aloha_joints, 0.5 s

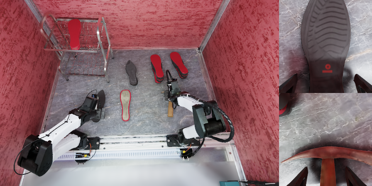R joints 13 83 33 -12 10 20, 302 -269 21, 49 -8 -87, -16 -99 0, 65. L joints -24 57 19 -27 -7 -15, 200 241 20, 43 -5 -90, -12 -99 0, 94. Camera -148 -24 955, 46 -2 -89, -4 -100 1
[-0.427, 0.997, 0.333, -0.471, -0.124, -0.263, 0.99, 0.234, 1.453, 0.575, -0.218, 0.172, 0.348, 0.69]

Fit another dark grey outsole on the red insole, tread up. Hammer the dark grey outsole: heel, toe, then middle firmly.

[-0.428, 0.999, 0.333, -0.469, -0.125, -0.265, 0.31, 0.233, 1.454, 0.578, -0.225, 0.172, 0.349, 0.02]
